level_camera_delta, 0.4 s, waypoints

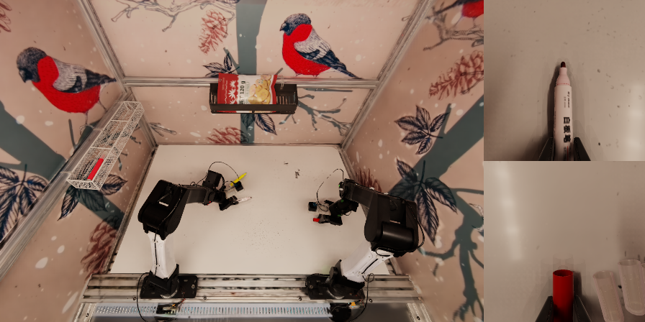R 368 860 362, -34 94 -1, 12 5 99, 16. L -24 860 456, 67 72 18, 29 -3 -96, 15. Camera 874, 1 77 64, 100 -1 0

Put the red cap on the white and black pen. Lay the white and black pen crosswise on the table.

R502471508513500497484 L501473502507500498485
